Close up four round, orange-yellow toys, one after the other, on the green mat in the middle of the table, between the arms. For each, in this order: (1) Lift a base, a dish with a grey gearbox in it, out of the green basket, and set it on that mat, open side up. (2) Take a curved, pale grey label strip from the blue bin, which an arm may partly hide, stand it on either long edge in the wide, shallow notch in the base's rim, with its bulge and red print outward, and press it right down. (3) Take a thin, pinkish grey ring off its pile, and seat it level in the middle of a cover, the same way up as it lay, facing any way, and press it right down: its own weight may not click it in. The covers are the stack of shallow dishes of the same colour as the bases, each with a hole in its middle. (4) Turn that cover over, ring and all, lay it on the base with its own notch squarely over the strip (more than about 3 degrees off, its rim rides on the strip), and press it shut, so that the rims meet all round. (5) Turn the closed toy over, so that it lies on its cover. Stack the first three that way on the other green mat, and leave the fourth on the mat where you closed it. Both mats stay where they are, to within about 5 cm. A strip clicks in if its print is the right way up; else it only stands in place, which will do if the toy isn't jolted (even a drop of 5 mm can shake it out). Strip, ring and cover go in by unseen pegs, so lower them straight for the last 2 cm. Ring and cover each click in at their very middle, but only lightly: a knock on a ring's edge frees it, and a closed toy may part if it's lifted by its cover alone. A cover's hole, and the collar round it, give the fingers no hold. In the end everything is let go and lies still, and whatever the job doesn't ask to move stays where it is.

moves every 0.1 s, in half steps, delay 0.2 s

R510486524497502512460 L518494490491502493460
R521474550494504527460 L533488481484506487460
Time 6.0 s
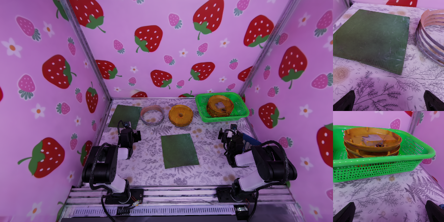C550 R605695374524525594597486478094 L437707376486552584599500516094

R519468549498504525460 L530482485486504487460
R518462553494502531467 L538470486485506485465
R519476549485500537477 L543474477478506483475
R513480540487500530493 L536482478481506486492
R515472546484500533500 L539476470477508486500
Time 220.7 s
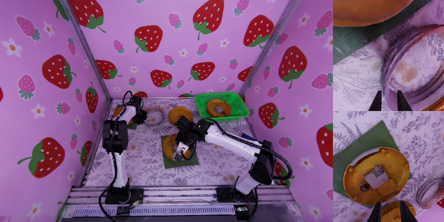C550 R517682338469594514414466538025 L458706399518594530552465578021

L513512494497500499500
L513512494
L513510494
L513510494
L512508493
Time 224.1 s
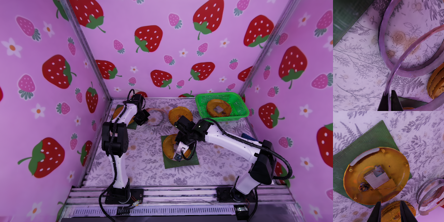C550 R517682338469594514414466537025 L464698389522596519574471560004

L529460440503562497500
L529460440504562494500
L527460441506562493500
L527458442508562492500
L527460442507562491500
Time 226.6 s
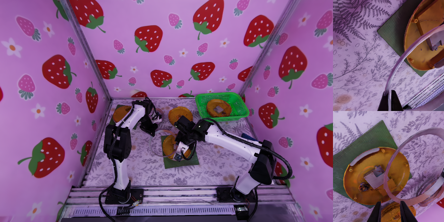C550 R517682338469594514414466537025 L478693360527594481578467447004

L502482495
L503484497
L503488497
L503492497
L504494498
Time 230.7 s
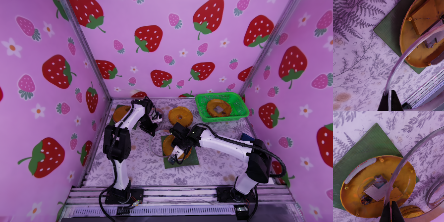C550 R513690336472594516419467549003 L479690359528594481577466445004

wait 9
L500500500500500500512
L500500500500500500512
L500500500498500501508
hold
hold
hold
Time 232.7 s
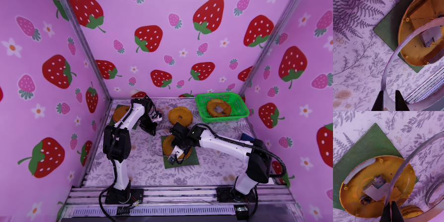C550 R513690336471594517419467549003 L479687359528594482577466445018

L512506538493460503500
L522518547493450503500
L532520554496444502500
L540520561500442500500
L547520565503442501500
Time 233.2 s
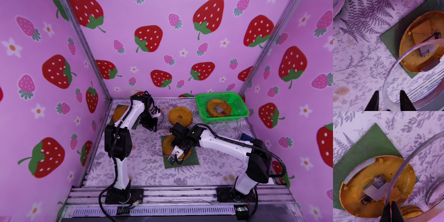C550 R513690336471594517419467549003 L480684365529595486586467460028

R522484484501502497500 L552522569506440499500
R541466469499504494500 L552526569506440499500
R539466470499504494500 L535522555506454499500
R547446469500510496500 L533526557506454499500
R555438470499516498500 L536530563509450501500
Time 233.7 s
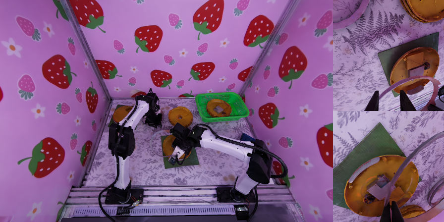C550 R515690335473595516419469550003 L488687373532595496594468490028

R560424478498524501500 L543536569508444499500
R557410486502528504500 L548542571508442499500
R545400504505528507500 L545546570507440497500
R536402517507528506500 L540544568507442495500
R529422518506522504500 L527538558507452497500
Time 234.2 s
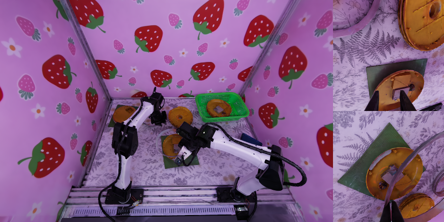C550 R524679330476595518424470558003 L496690381533594508593466517028

R523452508503514503500 L526538554507456497500
R519474498503508501500 L523540549507458497500
R514482496 L524542546506460498500
R510480498 L518538538504470498500
R508480499 L515536535504474498500
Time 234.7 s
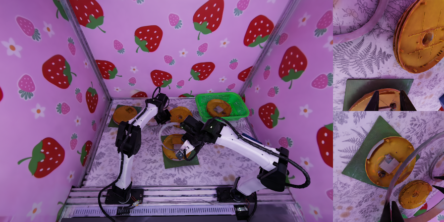C550 R527670333477595522430468564003 L502694388532593519584463540028

R508480499 L512530534506476499500
R506482499 L512528534506478499500
R504488500 L513530529506478499500
R501494502 L512534528504480500500
L512534528504480500500
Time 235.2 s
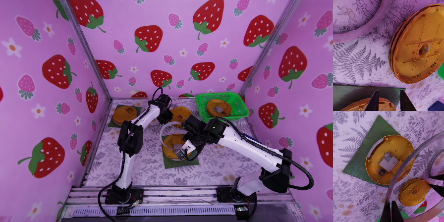C550 R528668333476594523432466565003 L504697391532592524576460551028

L511532526504482500500
L507530521505486502500
L503526518505492502500
L500524515504494505500
L500522515504496505500
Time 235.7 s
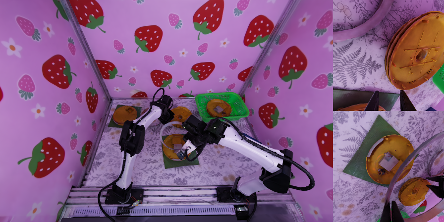C550 R528668332476594523432466565003 L506698393531591527571459558028

L500522515504496505500
L500522515504496505500
L500520511
L501512506
L500506504
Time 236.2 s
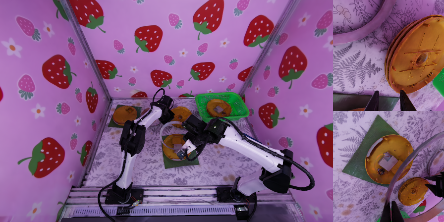C550 R528667333475594524432466565003 L506700394530591528570459558028

hold
hold
hold
hold
hold
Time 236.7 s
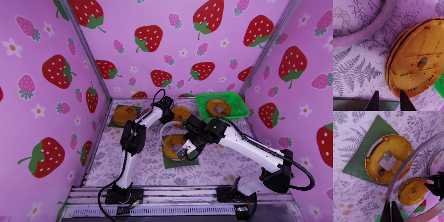C550 R528667333475594524432466565003 L506701395528591530570459558028

L505510502500500504500
L511520504501500508500
L512522508502500510500
L514514512503500507500
L511502515506500504500
L505494517507498501500
L504496515
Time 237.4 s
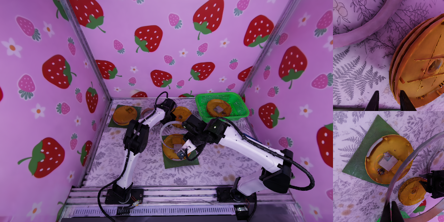C550 R528667333475594524432466565003 L508708395524593528572464559028

L507500517
L508500514
L507498512
L508492509
L509488511
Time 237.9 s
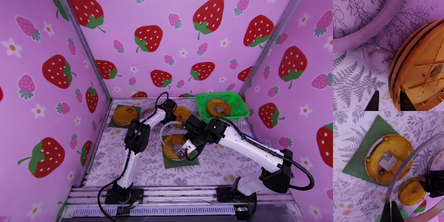C550 R528667333475594524432466565003 L508710396523593529572464559028

L509488511
L507490510
L507488510
L506488508
L506488508
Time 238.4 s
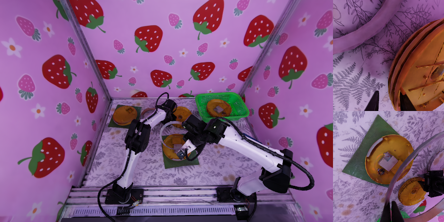C550 R528667333475594524432466565003 L509710397523593529572464559028

L506488508
L505488507
L502492506
L501496502
hold
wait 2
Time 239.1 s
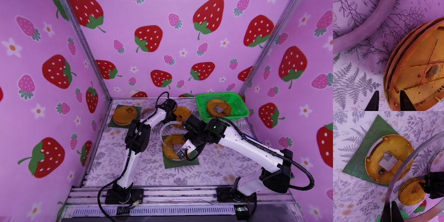C550 R528667333475594524432466565003 L509709398523592531572462558028

L500498500498500501472
L500500500498500501472
L499502498498500501490
L492510492
L493510494
L495508493
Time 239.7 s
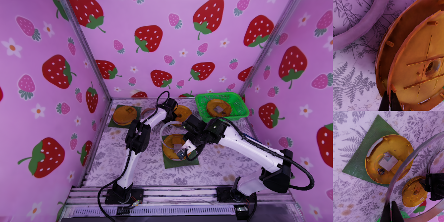C550 R528667333475594524432466565003 L510708398524592532572461558003

L495508493
L495508493
L496506495
L498506494
L498506494
L498506496
L498506496
L499502498
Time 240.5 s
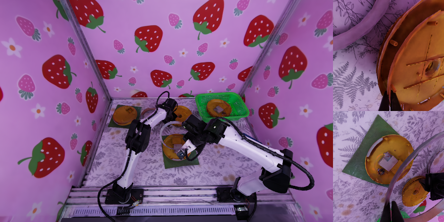C550 R528667333475594524432466565003 L510708398523592531572462558002

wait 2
L498482496499504503498
L498460494
L490446487498516501498
L484438483498526501498
L479430476500540496498
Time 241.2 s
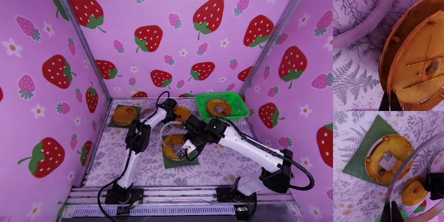C550 R528667333475594524432466565003 L509708396522593529573465558002

L471420469500548496498
L464408457501554493498
L463400450504556489498
L461392445509558485498
L460388443511558484498
